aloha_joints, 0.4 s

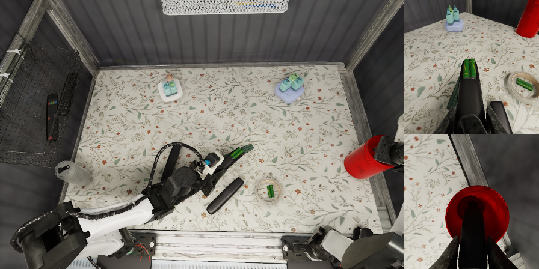R joints -38 75 69 -56 -2 -16, 255 -491 195, 39 -25 -89, -38 -92 9, 32. L joints -55 79 27 28 -5 -2, 231 -7 122, 58 -70 -42, -77 -64 0, 33. Camera -1 -3 868, 42 7 -90, 2 -100 -6
[-0.961, 1.377, 0.469, 0.487, -0.079, -0.037, 0.37, -0.669, 1.312, 1.205, -0.976, -0.036, -0.274, 0.35]

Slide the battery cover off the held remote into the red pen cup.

[-0.961, 1.377, 0.469, 0.487, -0.079, -0.037, 0.00, -0.665, 1.306, 1.157, -0.887, 0.006, -0.263, 0.00]
